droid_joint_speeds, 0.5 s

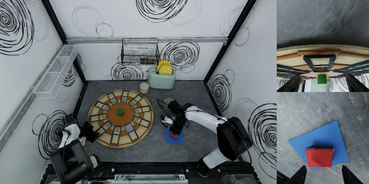R joints 29 91 57 -57 -1 -31, 230 -181 66, -1 -1 -100, 85 -52 0, 63. L joints 31 72 36 -45 27 -107, 216 353 67, 37 -31 -88, 67 74 3, 76. Camera -123 66 885, 64 0 -77, 0 -100 0

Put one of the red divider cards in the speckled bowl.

[0.00, 0.00, 0.00, 0.00, 0.00, 0.00, 0.33, 0.00, 0.00, 0.00, 0.00, 0.00, -0.01, 0.22]
